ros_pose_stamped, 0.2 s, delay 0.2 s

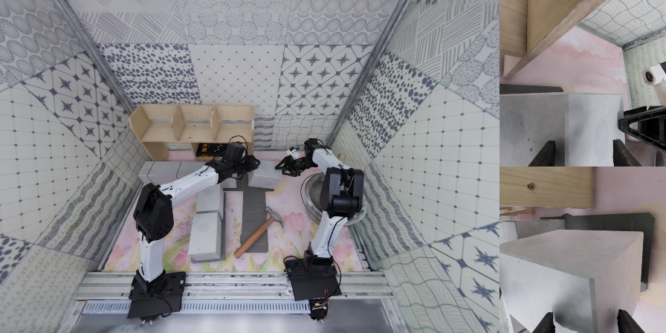R 420 -249 143, 25 72 -64, -8 -65 -76, 46. L 430 -117 191, 51 -64 -57, -16 -72 67, 42. Camera -75 -44 804, 63 -6 -78, -10 -100 0
right_pose: {position: {x: 0.4198, y: -0.2486, z: 0.1430}, orientation: {x: -0.902, y: 0.091, z: -0.099, w: 0.411}}
right_gripper: {position: 0.0455}
left_pose: {position: {x: 0.4305, y: -0.1171, z: 0.1905}, orientation: {x: 0.886, y: 0.027, z: 0.276, w: 0.371}}
left_gripper: {position: 0.0419}

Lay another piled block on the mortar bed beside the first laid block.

right_pose: {position: {x: 0.4140, y: -0.2192, z: 0.1467}, orientation: {x: -0.866, y: 0.087, z: -0.059, w: 0.489}}
right_gripper: {position: 0.0436}
left_pose: {position: {x: 0.4302, y: -0.1448, z: 0.1841}, orientation: {x: 0.858, y: 0.018, z: 0.306, w: 0.413}}
left_gripper: {position: 0.0404}
